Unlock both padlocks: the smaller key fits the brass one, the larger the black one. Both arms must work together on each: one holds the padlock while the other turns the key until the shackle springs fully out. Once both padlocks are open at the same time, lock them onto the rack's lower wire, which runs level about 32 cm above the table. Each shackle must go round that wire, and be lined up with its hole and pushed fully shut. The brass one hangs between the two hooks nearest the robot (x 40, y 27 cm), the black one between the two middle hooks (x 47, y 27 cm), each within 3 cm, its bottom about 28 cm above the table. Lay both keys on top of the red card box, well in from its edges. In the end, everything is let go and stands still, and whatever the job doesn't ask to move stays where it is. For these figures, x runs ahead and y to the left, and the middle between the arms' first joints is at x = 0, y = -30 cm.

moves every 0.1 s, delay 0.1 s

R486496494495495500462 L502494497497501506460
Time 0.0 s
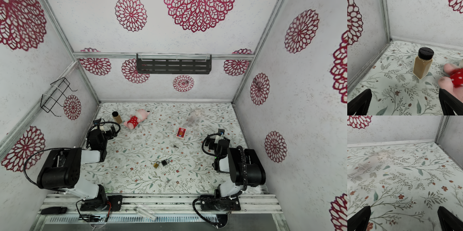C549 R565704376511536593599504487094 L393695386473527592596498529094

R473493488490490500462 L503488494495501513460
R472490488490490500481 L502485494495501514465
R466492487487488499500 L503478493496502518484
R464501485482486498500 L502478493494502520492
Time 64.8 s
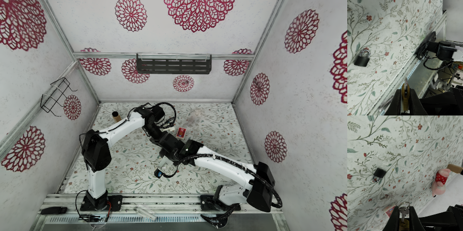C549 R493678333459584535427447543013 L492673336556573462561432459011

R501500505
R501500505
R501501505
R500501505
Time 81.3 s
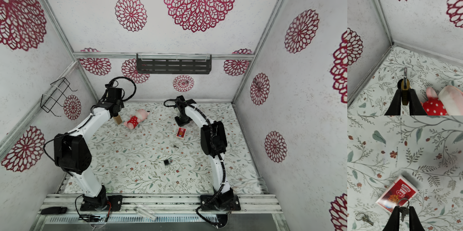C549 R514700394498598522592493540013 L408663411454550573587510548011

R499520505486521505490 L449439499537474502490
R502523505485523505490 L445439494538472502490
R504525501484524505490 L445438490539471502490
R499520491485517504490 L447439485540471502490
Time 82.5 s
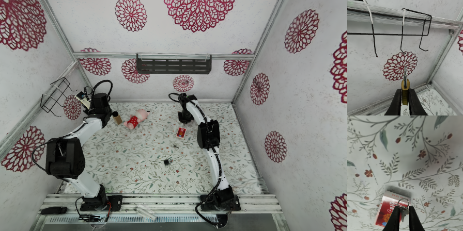C549 R517706403498600510600501505013 L372653400411512544542484589011

R496504496 L479462475530483501490
R500504499 L482465477528485501490
R502501501 L484469478526486501490
R502498502 L484472478524487501490
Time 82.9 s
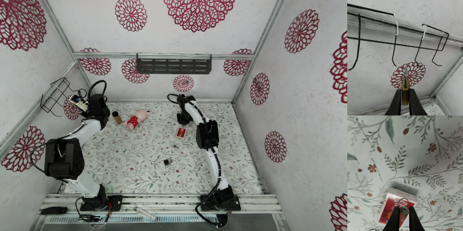C549 R515708401497600506600502506013 L368651395406506534531474591011

R502498502 L485472479524488501490
R501498502 L486473480523489501490
R501498501 L487473481523489501490
R501498501 L487474481522490500490
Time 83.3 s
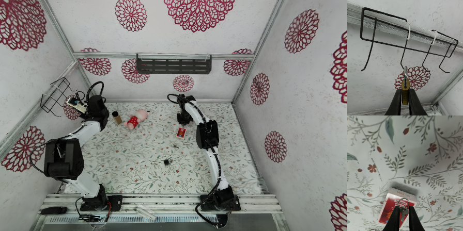C549 R515708401497600506600502506013 L365650392404504528525469592011

R501498501 L487474482522490500490
L489475484520491501490
L491476487519493501490
L492477489518494501490
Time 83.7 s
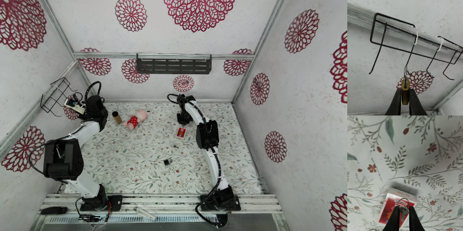C549 R515708401497600506600502506013 L363649390403503524521465591011

L492477490517494501490
L493477491516495501490
L493477491516495501490
L494479492515496501490
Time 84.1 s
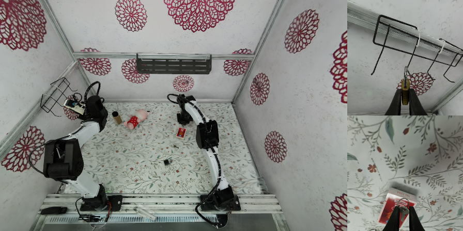C549 R515708401497600506600502506013 L363648390402502522519462590011

L496481495513497501490
L498486498510498500490
L500491500507500500490
L500493502505500500490
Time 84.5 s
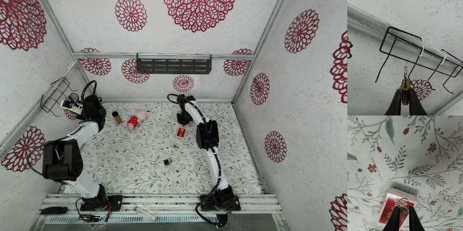C549 R515708401497600506600502506013 L361645388402500518516455588011

L500493502504501500490
L500495502503501500490
L500497502
hold
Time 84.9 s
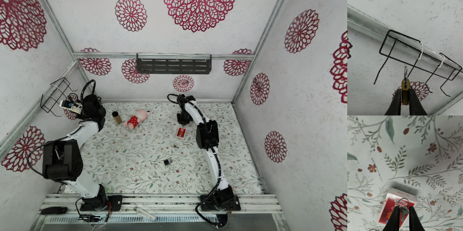C549 R515708401497600506600502506013 L361643388402499518516452586011

hold
hold
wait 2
R498502497 L495504504498502499490
R497505494498499499490 L489507508496503499490
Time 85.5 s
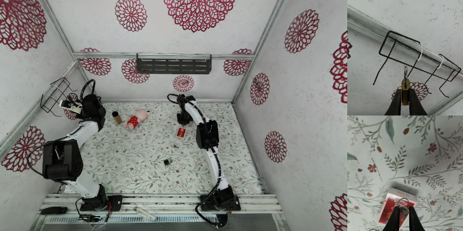C549 R515708401497600506600502506013 L361643388402499518516451585011

R497507491497499499490 L484508509496504498490
R497506490497499499490 L483509510496504498490
R497509487496499499490 L484511512497504498490
R497509486496499498490 L485513512497504498490
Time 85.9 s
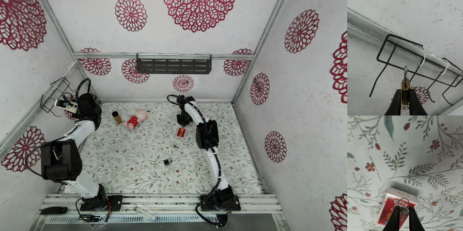C549 R514710399498600504600502507013 L355642389402500518516450585011

R498505489 L487514512497503498490
R498501491499500499490 L488516512496503498490
R498499492499501500490 L490516512496503498490
R498498493499501500490 L492516511496502498490
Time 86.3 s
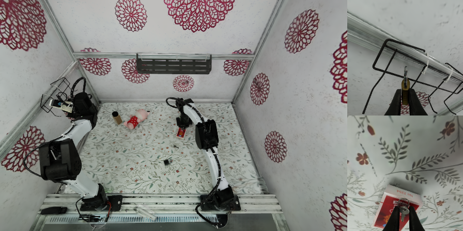C549 R514713396499600500600501508013 L351641389402501519516448584011

R498499492498501499490 L493516510496502499490
R498500492 L494516510496502499490
R499499492 L494516509495502499490
R500499493 L494515508496502499490
